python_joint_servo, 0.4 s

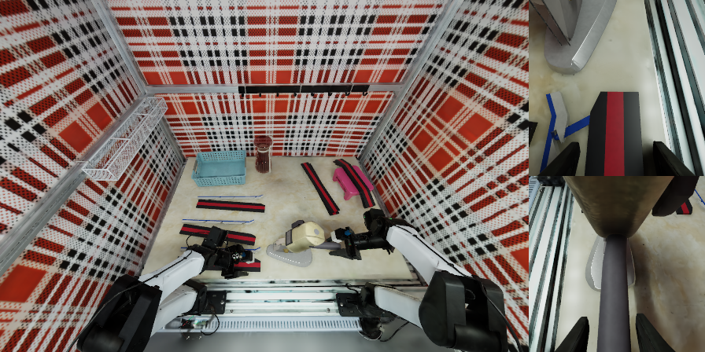R joints -8 73 38 -63 -51 -100, 175 -196 106, 4 78 -62, 100 -5 0, 41. L joints -19 67 14 -19 42 65, 128 140 18, -1 -70 -71, -100 1 1, 65. Camera -43 58 798, 64 1 -77, 1 -100 0
right.servo_j([-0.137, 1.269, 0.663, -1.094, -0.898, -1.743])
right.gripper.move(0.041)
left.servo_j([-0.329, 1.169, 0.242, -0.340, 0.734, 1.134])
left.gripper.move(0.065)

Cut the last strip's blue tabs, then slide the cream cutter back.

right.servo_j([-0.138, 1.269, 0.661, -1.097, -0.892, -1.735])
right.gripper.move(0.042)
